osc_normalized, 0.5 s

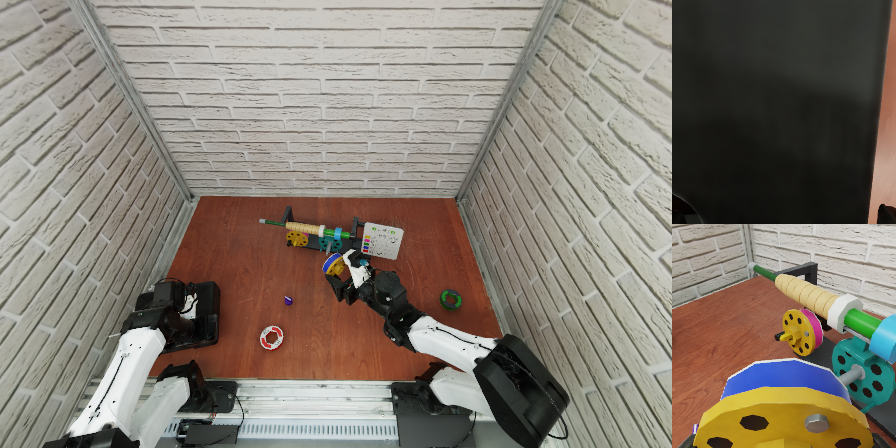R 284 -66 189, 70 68 -20, 69 -72 -5, 76. L 143 331 66, 21 5 -98, 22 -97 0, 92. Camera -112 -58 881, 63 0 -78, 1 -100 0

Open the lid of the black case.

[-0.002, -0.017, 0.045, -0.021, -0.016, 0.091, -0.48, 0.000, 0.002, 0.000, 0.000, 0.000, 0.004, -1.00]
